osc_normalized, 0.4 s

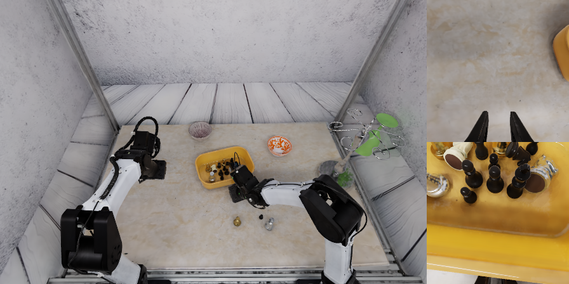R 369 -32 16, 54 21 -82, 37 -93 0, 13. L 370 278 144, 42 -3 -91, -7 -100 0, 23. Camera -122 55 887, 66 1 -76, 0 -100 -1

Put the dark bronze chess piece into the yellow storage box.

[0.003, 0.003, 0.000, -0.001, 0.006, -0.005, 0.98, 0.000, 0.000, 0.000, 0.000, 0.000, 0.000, 0.50]
